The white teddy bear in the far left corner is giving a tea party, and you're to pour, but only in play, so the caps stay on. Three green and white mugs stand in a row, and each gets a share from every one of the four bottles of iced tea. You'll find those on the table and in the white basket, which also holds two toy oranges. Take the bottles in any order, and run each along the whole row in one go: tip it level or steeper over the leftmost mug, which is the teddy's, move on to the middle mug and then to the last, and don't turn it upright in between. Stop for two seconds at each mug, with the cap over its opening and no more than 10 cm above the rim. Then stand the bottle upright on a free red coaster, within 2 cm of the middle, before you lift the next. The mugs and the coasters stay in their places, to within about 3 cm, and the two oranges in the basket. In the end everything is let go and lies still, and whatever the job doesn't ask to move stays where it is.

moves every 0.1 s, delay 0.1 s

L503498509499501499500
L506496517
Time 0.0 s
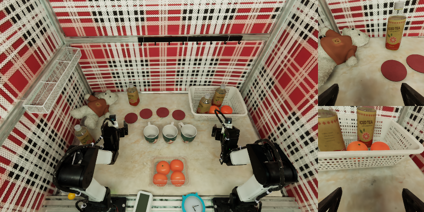C550 R595703381525534591597488478095 L434696383485528595599509513094

L510493530498502498500
L513492538497503498500
L516493540495504497500
L517496539494504496500
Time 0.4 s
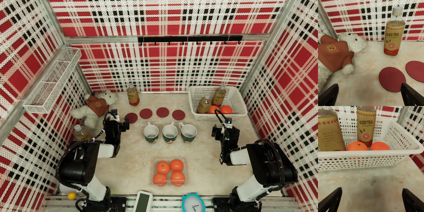C550 R595703381525534591597488478095 L436692392486528595599509512094

L518498537493504496500
L518500537492505496500
L518500537492505496500
L518500537492505496500
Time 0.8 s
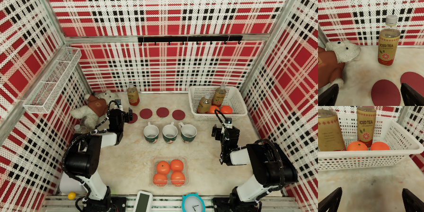C550 R595703381525534591597488478095 L441689405490531595599506509094

L518500537492505496500
L518501534492504496500
L514503524493503497500
L513504519494503497500
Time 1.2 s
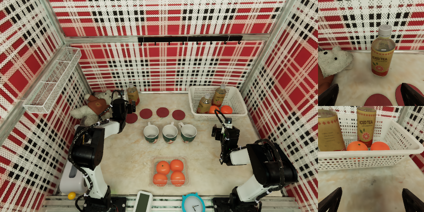C550 R595703381525534591597488478095 L445686417494535593600504505094

L511505516494503498500
L511503518495503498500
L510501516496503498500
L509501512497502498500
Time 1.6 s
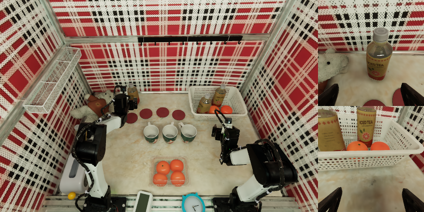C550 R595703381525534591597488478095 L448686423496539592600503503094

L508501510497502498500
L508501509497502498500
L508500510498502498500
L508499511498502498500
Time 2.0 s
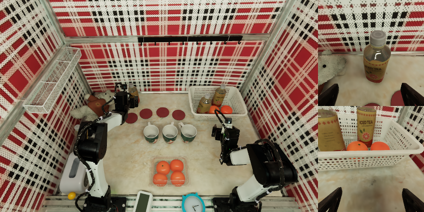C550 R595703381525534591597488478095 L449686426497540591600502502094

L508499511498502498500
L507500509498502498500
L506501506
L505502504
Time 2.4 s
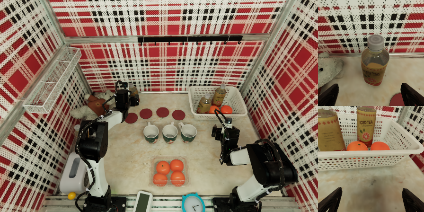C550 R595703381525534591597488478095 L449685428498541591600502501094

L505502503
L505501503
L505500504
L504500503
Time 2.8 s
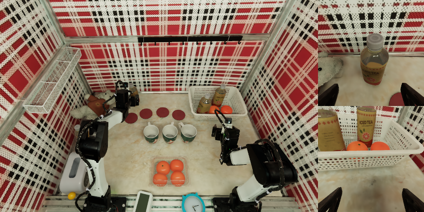C550 R595703381525534591597488478095 L450686428499542591600501501094

L502500502
hold
hold
hold
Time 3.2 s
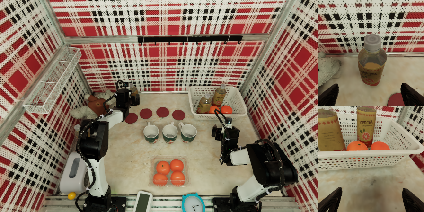C550 R595703381525534591597488478095 L451686428500542591600500500094

L500503508
L501507515
L501512524
L501516528
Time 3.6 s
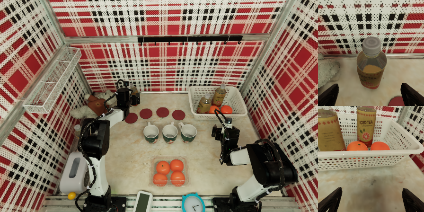C550 R594703381525534591597488478095 L451687433500542591600500500094

L500516530
L499515529
L498513525
L498511522
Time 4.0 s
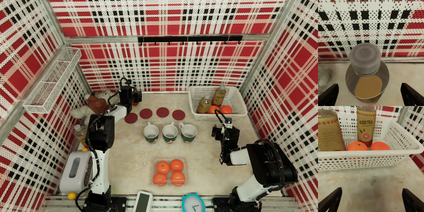C550 R594703381525534591597488478095 L453693443501542591600500499094

L496510517
L495509514
L494507508
L493505504
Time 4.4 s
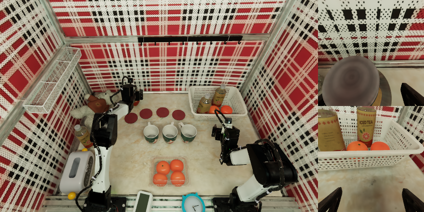C550 R594703381525534591597488478095 L454695448501542591600499499094

L493502501
L492501501
L492500501
L493501501
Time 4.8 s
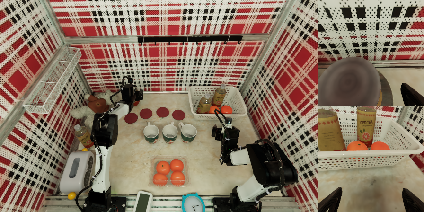C550 R594703381525534591597488478095 L454696448501542591600499499094

L496501500500499500460
L499501500500499500460
L501501500500500500460
L501501500500500500460
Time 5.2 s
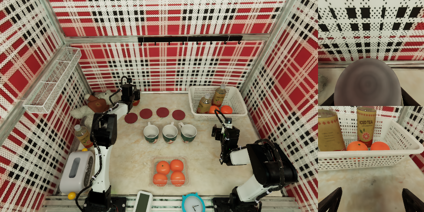C550 R594703381525534591597488478095 L452696449500542591600500500068

L501501500500500500460
L501501500500500500460
L501485501502500500490
L501469502503500500490
L502450502505500500490
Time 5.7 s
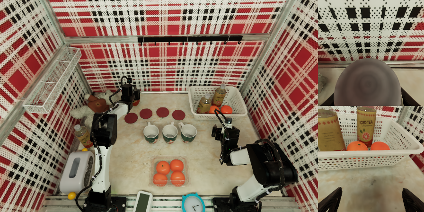C550 R594703381525534591597488478095 L452696449500543590600500500069

L503433503508500501490
L504425499510502503490
L504429499511502503490
L504426494511503505490
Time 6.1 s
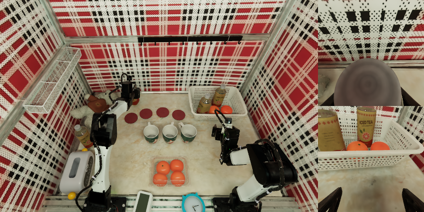C550 R594703381525534591597488478095 L452692449500546589600502499069

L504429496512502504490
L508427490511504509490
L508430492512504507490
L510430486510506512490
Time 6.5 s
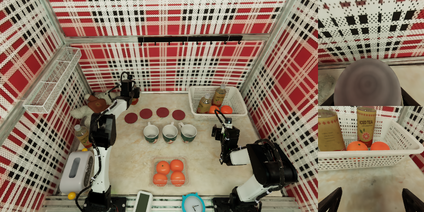C550 R594703381525534591597488478095 L453688447500548588600508495069

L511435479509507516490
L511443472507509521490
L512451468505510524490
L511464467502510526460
